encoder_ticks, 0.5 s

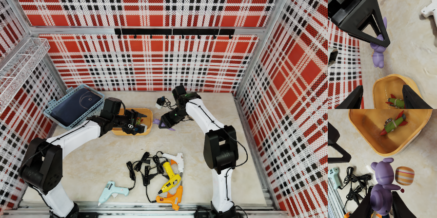R joints 19 118 105 -63 -33 -21, 396 -71 142, 1 59 -81, 68 -60 -42, 27. L joints -23 101 71 -10 34 86, 399 27 166, 35 -76 -54, -65 22 -73, 58. Camera -116 -71 894, 64 -1 -77, 0 -100 1
2269,3391,3238,1332,1670,1812,27,1783,3202,2852,1934,2438,3030,58

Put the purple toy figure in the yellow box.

2277,3387,3237,1325,1648,1807,0,1794,3220,2898,1883,2513,3169,58
